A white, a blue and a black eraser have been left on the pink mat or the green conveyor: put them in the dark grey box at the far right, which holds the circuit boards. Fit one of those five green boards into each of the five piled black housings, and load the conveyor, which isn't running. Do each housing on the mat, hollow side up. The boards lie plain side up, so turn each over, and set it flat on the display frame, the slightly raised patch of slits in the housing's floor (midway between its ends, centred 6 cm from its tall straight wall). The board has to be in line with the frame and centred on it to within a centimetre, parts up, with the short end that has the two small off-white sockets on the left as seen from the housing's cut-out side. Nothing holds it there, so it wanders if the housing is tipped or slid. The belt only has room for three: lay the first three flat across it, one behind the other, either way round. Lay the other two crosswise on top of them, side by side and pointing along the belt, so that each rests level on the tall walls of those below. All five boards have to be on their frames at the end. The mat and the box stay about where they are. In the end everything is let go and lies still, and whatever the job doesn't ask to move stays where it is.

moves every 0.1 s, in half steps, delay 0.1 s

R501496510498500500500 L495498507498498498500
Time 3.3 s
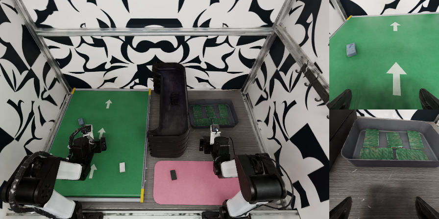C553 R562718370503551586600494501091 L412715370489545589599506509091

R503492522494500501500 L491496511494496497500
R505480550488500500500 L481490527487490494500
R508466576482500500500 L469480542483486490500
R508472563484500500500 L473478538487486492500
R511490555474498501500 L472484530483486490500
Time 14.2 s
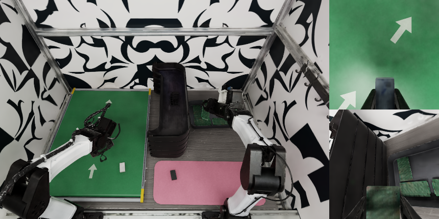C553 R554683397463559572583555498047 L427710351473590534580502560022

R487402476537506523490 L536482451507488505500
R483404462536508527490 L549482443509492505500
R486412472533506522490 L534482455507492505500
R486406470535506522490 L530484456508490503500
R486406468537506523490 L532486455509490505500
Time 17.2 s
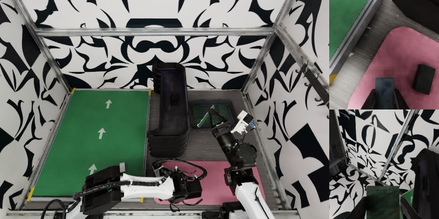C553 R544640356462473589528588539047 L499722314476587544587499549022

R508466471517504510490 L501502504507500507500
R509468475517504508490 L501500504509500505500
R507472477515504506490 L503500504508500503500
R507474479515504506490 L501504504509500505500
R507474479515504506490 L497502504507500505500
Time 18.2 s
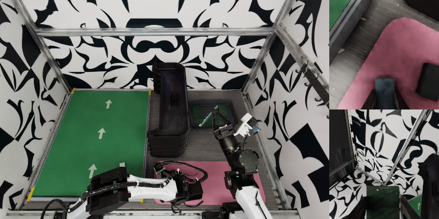C553 R545635352465464587524586546047 L501727314476587544587498550022

R500506502 L486494504507500509500
R500506502 L486494504507500509500
R500504502 L486494504507500509500
L486494504505498507500
L488494502503498508500
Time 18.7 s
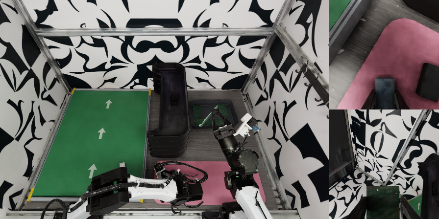C553 R545635352466464587524586545047 L501728314476586546587498549022

L490494501503498506500
L496494501
L502494502
L506494501
L506496499
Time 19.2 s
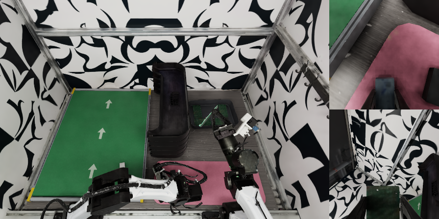C553 R545635352466464587524586545047 L499727314472584547586501550022

L506498499
L504498499
hold
hold
hold
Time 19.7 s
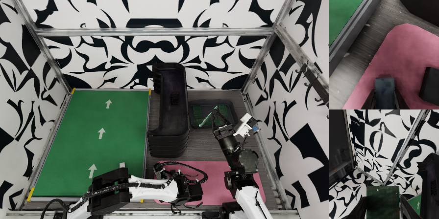C553 R545636352466465587524586545047 L499727314473584547586500550022

hold
L500500500500500500514
L502500500500500500512
L502500498500500500508
hold
hold
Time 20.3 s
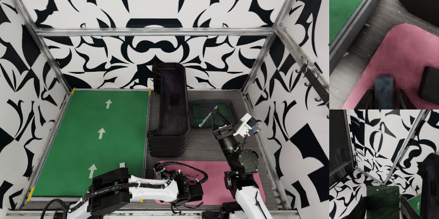C553 R545636352466465587524586545047 L500727314473584547587500550034

hold
R500498500502500500504 L496494501
R500498500502500500490 L498488500
R500498498502500500493 L498468500
R499496496502500500493 L500450502
R500496498502500500493 L504430503499504494500
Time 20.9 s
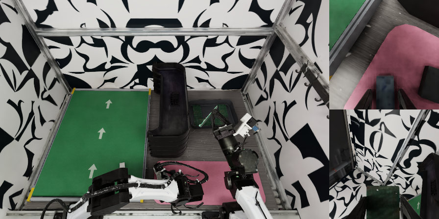C553 R545636352466465587524586545047 L499725314472584547587501550034

L507414505500508488500
L515404510501514478500
L526400515502522469500
L535406520505528463500
L539418523507532459500
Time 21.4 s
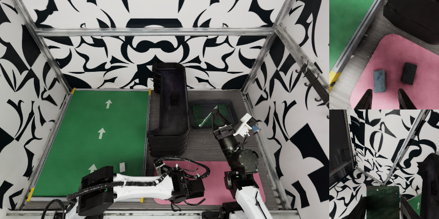C553 R545636352466464587524586545047 L502711315483586549589492545034

L546424524508534457500
L552424529508534453500
L556420529509534448500
L560416526509534446500
L561412522509536444500
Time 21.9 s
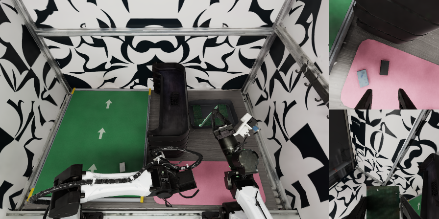C553 R545636352466464587524586545047 L507698318512584553591470528034

L565408520509538444500
L565406520510538442500
L567402517510538442500
L567398515512540442538
L564394514514540440538
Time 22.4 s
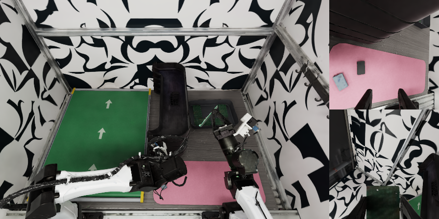C553 R545636352466464587524586545047 L514686321542575551584447511043

L560388512516540439520
L558382510518540437500
L556376511520542437500
L552372509522542437500
L545368508522544437500
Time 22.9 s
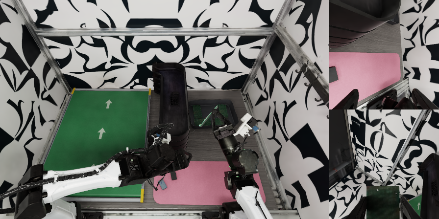C553 R545636352466464587524586545047 L521675324568559543568427494071

L543364506524544434500
L537362505526544434500
L531360504528546434500
L525358505529546434500
L521360507530548436500
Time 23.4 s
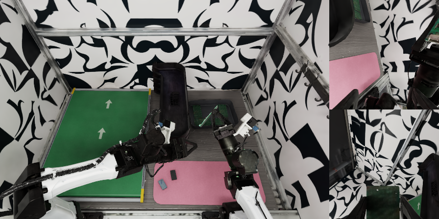C553 R545636352466464587524586545047 L526662329588536531543412480071

L519372510530550437500
L518384512529552442500
L515390518529554444500
L507382521531556443500
L497392523533560445500
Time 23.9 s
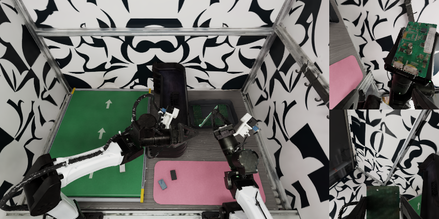C553 R545636352466464587524586545047 L530652338598512513515406471071

L486408518534558453500
L482426502533550461500
L477440491532544469500
L476444485533538473500
L476450487531534476500
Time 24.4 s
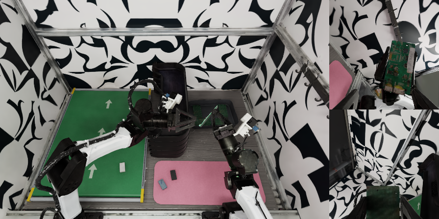C553 R545636352466464587524586545047 L530647347599495490492406466071

L477458491529528478500
L475464495526524480500
L479466491524518483500
L479466491524516485500
L477468493526516484500
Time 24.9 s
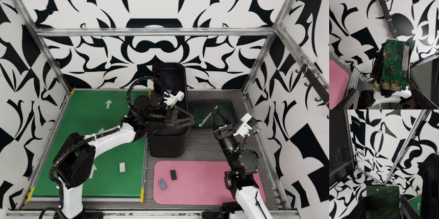C553 R545636352466464587524586545047 L529646349597491478483408465071

L478472499526516484500
L478476499524512487500
L481476492522510487500
L482472486520508487500
L484470486522506487500
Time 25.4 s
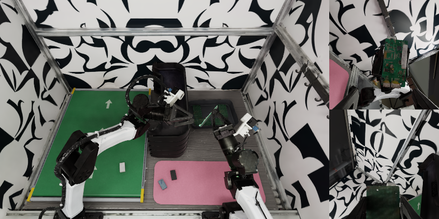C553 R545636352466464587524586545047 L528646350596490473480409464071

L484472488521506489500
L485474490521506489500
L487474492521504489500
L489476493517502490500
L493482495513500492500
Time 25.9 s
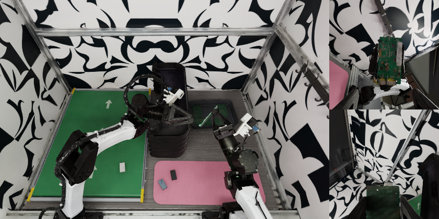C553 R545636352466464587524586545047 L527645349595489470477411460071

L496488497509500495500
L498492498506500497500
L498494498
L500496500
hold
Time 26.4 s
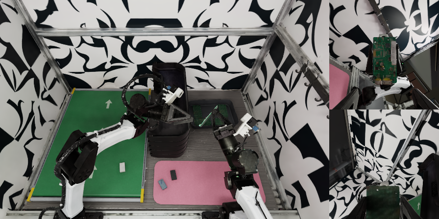C553 R545636352466464587524586545047 L526643348594488469474414456071

hold
L506498499
L512498496496498499500
L527500492
L543504490492496499500
L553504487492496499500
L557512488490498501500
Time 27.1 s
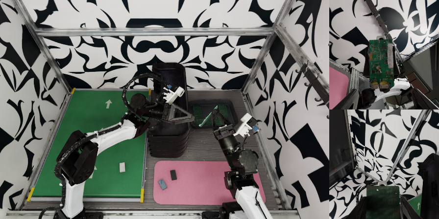C553 R545636352466464587524586545047 L528641347594486469472416454071

L552522497488496504500
L541528507489494506500
L535528507489494506500
L533524506491496505500
L534522501491496505500
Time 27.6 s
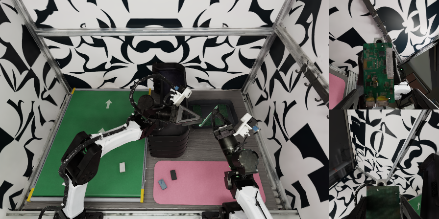C553 R545636352466464587524586545047 L534640345594484470471416455071

L534522499491498505500
L532524500491498505500
L531526502491498505500
L525526503491498505500
L523526503491498505500
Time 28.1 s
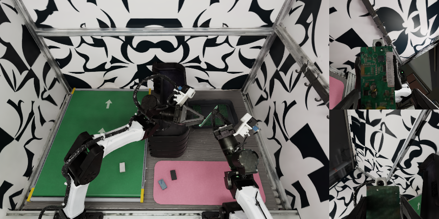C553 R545636352466464587524586545047 L537639344594484470471415455071

L519526504491498505500
L519526504493498505500
L519526504493498505500
L518526502493498505500
L514524502493498505500
L508514501495500505500
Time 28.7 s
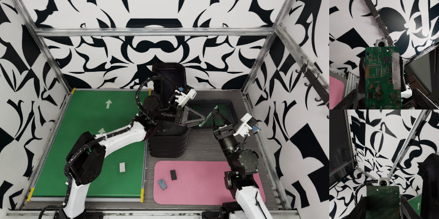C553 R545636352466464587524586545047 L539641345594484471472414457071

L502506502
hold
hold
hold
hold
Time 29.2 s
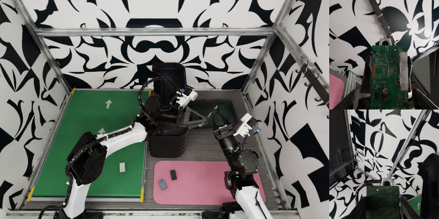C553 R545636352466464587524586545047 L540642345595486471474413458071

L498496500
L496496501
L496494499
L496492499
L496492499
L494492499
L494490499502500498468
L494490499502500498468
L496490499502500498483
R499496496 L496496497500500500493
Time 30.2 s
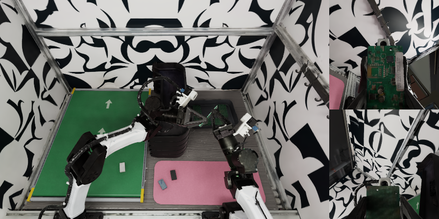C553 R546636352466465587525586544047 L540642345595485471474413458046

R499496496 L496496497498500500493
R499496496 L496496497498500500493
R499496496 L497496496
R499496496 L497496496
R500496498 L497496496
R500496498 L496496499
R500496498 L496496499
R500496498 L498496498
R500496498 L497496496
L500496498
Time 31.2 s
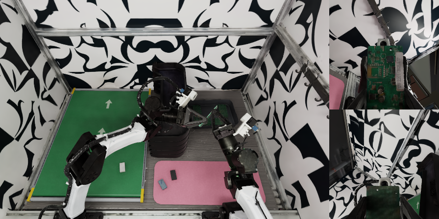C553 R545636352465465587525586544047 L540642345595485471474413458046

L498498498
hold
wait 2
R502498498502500502528
R502498498502500502528
R502500500500500500518
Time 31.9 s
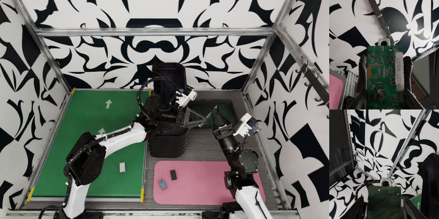C553 R545635351465463586524585546064 L539642344595485471474412460046

R501512506
R499518510492500499500 L502500500506500499490
R499518510492500499500 L502500500506500499490
R507518505492500499500 L498502502506500499504
R516516498492500499500 L494500503
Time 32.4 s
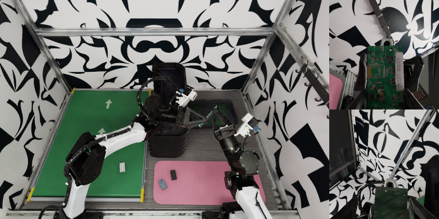C553 R545634351465461586524584548073 L539642344595485471474412460046

R532516484494500499500 L480504505506498501500
R546516468 L469508508509496505490
R536528471491494495500 L443516514512492513490
R518540482485488492500 L425520516516488516504
R497542492483484492500 L435520511516490516500
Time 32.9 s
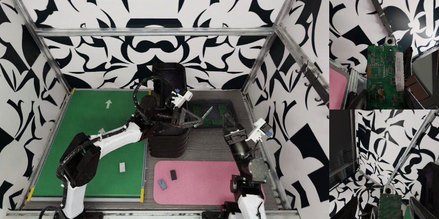C553 R554632346469460586529583549073 L533643345596490473478413457046

R477552509478484489500 L435528509518490518500
R462550515478486485500 L434540505517490522490
R457550524477490479500 L424556504516490528490
R466538521483494482500 L442546506513492522504
R464530521485496478500 L440544506513494522500
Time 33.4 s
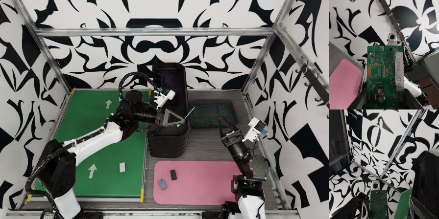C553 R550639347458472587531585542073 L518645347598503482492416446046

R460526521487498476500 L436550501513494524500
R449526525486498472500 L423558498514492528490
R467522523489502475500 L437548498511494523490
R470530520486504474500 L435544499513494522504
R470530516484506472500 L431550499513492524500
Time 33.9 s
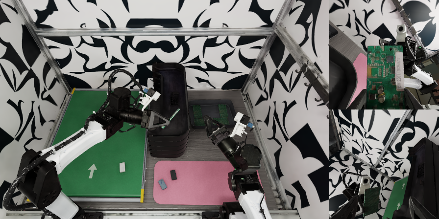C553 R540644350450486585540584538073 L505649348598516489506422437046

R457530514484502470500 L419556501514490528500
R471524512487504476500 L434546503511492523490
R477532509486506474500 L433546499511492525490
R476536503484506472500 L429550497510492527504
R465536497484504468500 L417550497512492531500
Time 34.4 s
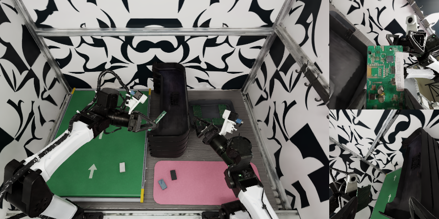C553 R531649351446502584551580531073 L491654348596529498520430431046

R478526499488506473500 L431542499509494525500
R485532494488506473473 L433540495509496525490
R487538490486508472473 L429540493510496527490
R477540481484504468485 L416536493512494531504
R484530486488504473500 L431528495509496525500
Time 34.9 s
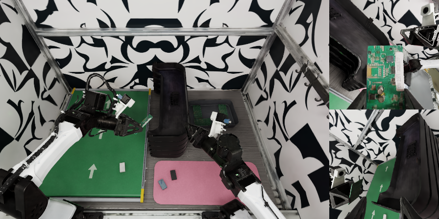C553 R524655348446518582563574525047 L476660348590543507534440428046

R494536485488506471500 L432526491509498525500
R495546478486506470500 L428526489511498525490
R488550469486504468500 L414524491514498528490
R495538478488504473500 L430518493511498523504
R501544480490506473500 L434520491509500523500
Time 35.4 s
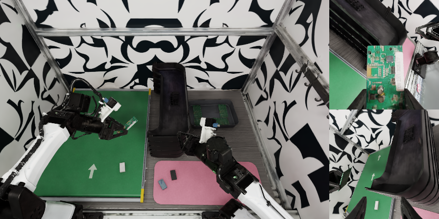C553 R518662342447534578573565521047 L460664348582555516547453425046

R503548477490506471500 L430520491509500525500
R496554466490502467500 L416520491510500529490
R501546476490504473500 L430514493509500523490
R506550481490504471500 L432512491509502523504
R508554481492506469500 L428514489509502525500
